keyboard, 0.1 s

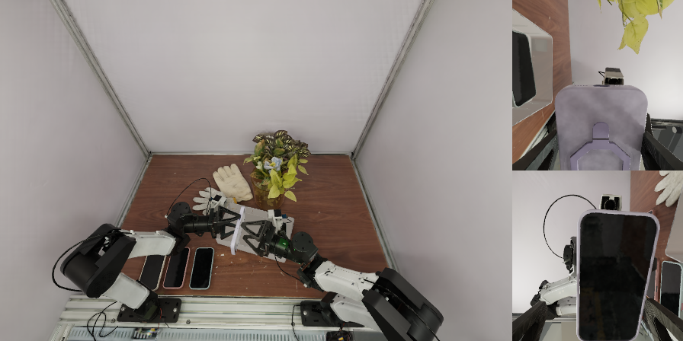R -47 672 309, -92 -1 39, -1 100 1, 94. L -82 690 353, 100 3 4, 3 -100 4, 76. Camera 880, -2 76 65, 100 2 0

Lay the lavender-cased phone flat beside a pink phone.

R> d5 f3 s2 k1 e1 l3 L> a13 f1 w3 i1 q1 j3 x41
